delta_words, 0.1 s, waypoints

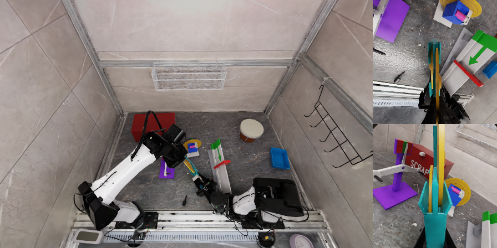R 56 782 302, -50 14 86, 77 -39 51, 17. L -20 664 331, 37 91 17, 76 -41 50, 3. Camera 901, 0 77 64, 100 0 0

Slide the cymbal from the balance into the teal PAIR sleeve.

R right 0 tipaway 0 close 17 L right 4 down 8 away 1 tipaway 1 close 3
